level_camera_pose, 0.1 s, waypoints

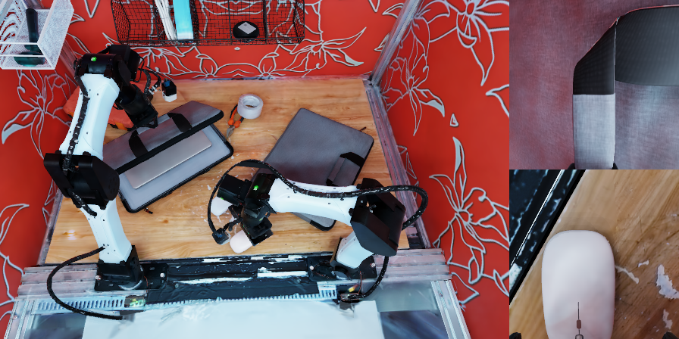R -12 847 264, -17 98 -8, -57 -3 82, 81. L -289 707 537, 16 98 14, 58 2 -81, 18. Camera 916, 1 88 48, 100 -1 0
R497712316483598492443497582081 L428677384516598514558502419018

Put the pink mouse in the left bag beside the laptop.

R497725313487599490444501583082 L428677384517598514559502419000
